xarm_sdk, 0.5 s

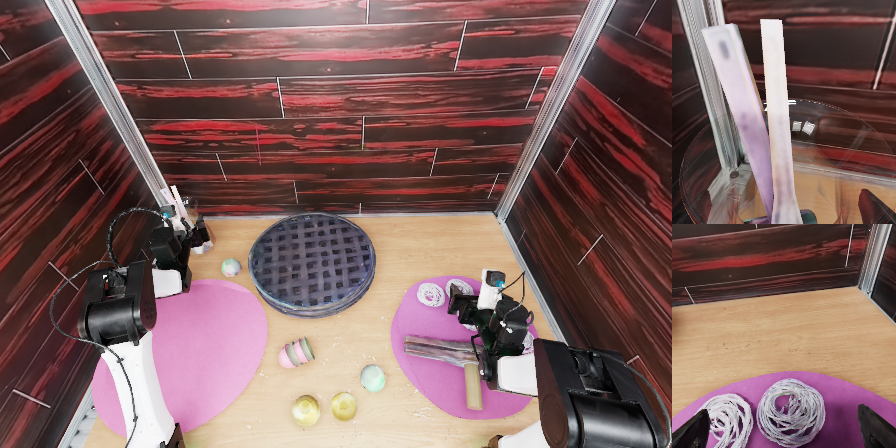R 377 -344 100, 96 -2 -26, -4 -99 -9, 94. L 593 456 136, 97 24 -6, 24 -97 0, 93. Camera -75 -27 796, 70 3 -71, 2 -100 -3
right.set_servo_cartesian([376.9, -344.0, 99.5, -160.8, -73.8, -20.9])
right.set_gripper_position(850)
left.set_servo_cartesian([592.6, 456.0, 136.0, -176.7, -86.4, 10.5])
left.set_gripper_position(841)

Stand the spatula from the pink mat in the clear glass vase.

right.set_servo_cartesian([377.0, -344.0, 99.7, -160.9, -73.8, -20.8])
left.set_servo_cartesian([607.8, 459.0, 133.4, -179.7, -84.7, 13.4])
left.set_gripper_position(850)
